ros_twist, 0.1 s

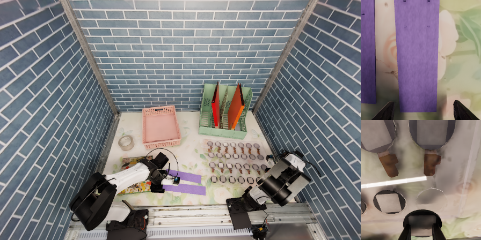R 92 -479 51, -3 -4 -100, -18 -98 5, 24. L 139 124 31, -7 -26 -96, -98 22 1, 65. Camera -139 68 891, 66 -8 -75, -11 -99 1

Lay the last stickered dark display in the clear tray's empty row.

right_twist: {linear: {x: -0.003, y: -0.014, z: -0.032}, angular: {x: 0.02, y: -0.01, z: 0.02}}
right_gripper: {position: 0.019}
left_twist: {linear: {x: 0.000, y: 0.000, z: 0.000}, angular: {x: 0.00, y: 0.00, z: 0.00}}
left_gripper: {position: 0.066}
